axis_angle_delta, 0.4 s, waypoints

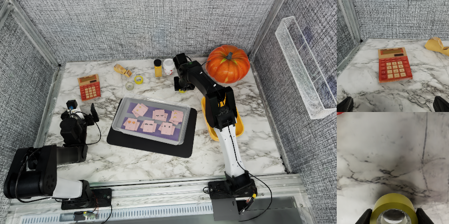R 523 -145 25, 30 0 -95, 0 -100 0, 48. L 377 337 118, 97 13 -21, 13 -99 -4, 93. Camera -87 -25 889, 47 -3 -88, -6 -100 0

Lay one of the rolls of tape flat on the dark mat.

right position: 0.7 0.0 -0.5; rotation: -0.09 -1.00 0.01 1.5; gripper: 4.1
left position: 0.0 0.0 0.0
